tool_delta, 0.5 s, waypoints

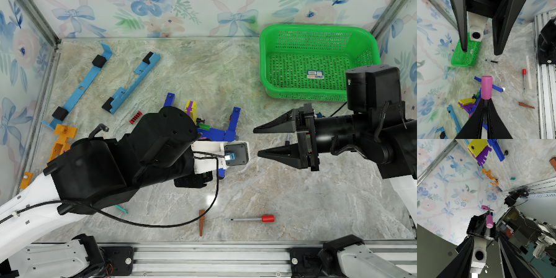R 93 478 198, -94 35 3, 22 66 -72, 42. L 11 512 194, 64 66 40, 12 42 -90, 7. Camera 844, -1 92 39, 100 1 0

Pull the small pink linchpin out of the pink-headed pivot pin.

R502505521500499503499 L504499499501501500493
